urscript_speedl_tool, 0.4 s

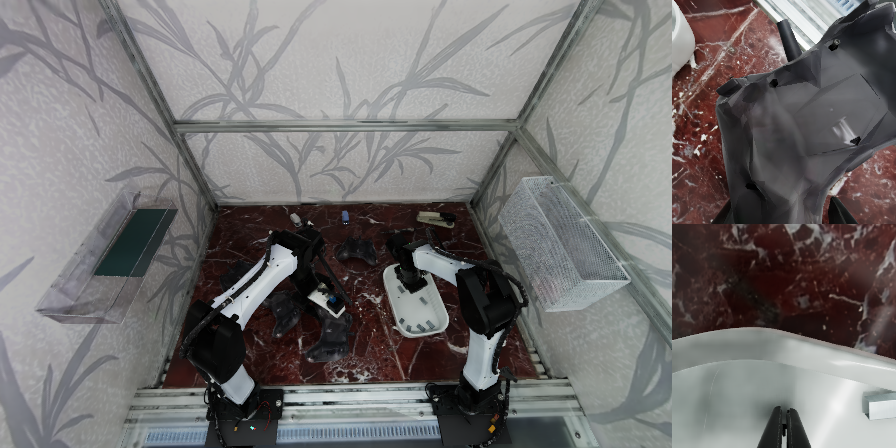R 269 893 432, 26 96 10, 42 -2 -91, 2. L -29 736 280, 41 85 -34, -66 2 -75, 52. Camera 912, 0 79 62, 100 0 0

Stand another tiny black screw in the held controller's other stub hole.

speedl(in_tool([-0.001, 0.001, 0.002, 0.01, 0.00, 0.00]), a=5) # right
rq_move(255) # right
speedl(in_tool([0.000, 0.000, 0.000, 0.00, 0.00, 0.00]), a=5) # left
rq_move(224) # left
